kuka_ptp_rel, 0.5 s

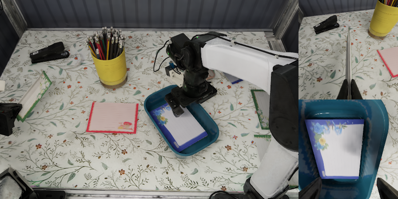R joints 30 100 74 -63 1 -1, 271 -144 97, 2 0 -100, 53 -85 1, 88. L joints 45 45 24 -28 48 41, 234 359 143, 83 -23 -50, -26 -97 1, 4. Camera -129 -41 704, 57 3 -82, 2 -100 -2

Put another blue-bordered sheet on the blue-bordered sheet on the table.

R: PTP_REL {A1 3.04, A2 -0.64, A3 -0.78, A4 -0.18, A5 -0.03, A6 2.96}
R: GRIP(88.9)
L: GRIP(0.0)
